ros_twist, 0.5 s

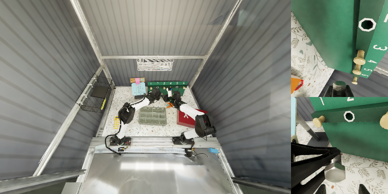R 413 -146 187, 75 51 -41, 39 -85 -34, 38. L 453 -108 183, 72 -50 -48, 49 -12 86, 15. Camera -147 49 897, 61 1 -79, -1 -100 -2

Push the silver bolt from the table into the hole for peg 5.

right_twist: {linear: {x: 0.019, y: 0.009, z: -0.008}, angular: {x: 0.00, y: 0.00, z: 0.00}}
right_gripper: {position: 0.038}
left_twist: {linear: {x: 0.002, y: 0.003, z: 0.000}, angular: {x: 0.00, y: 0.00, z: 0.00}}
left_gripper: {position: 0.000}
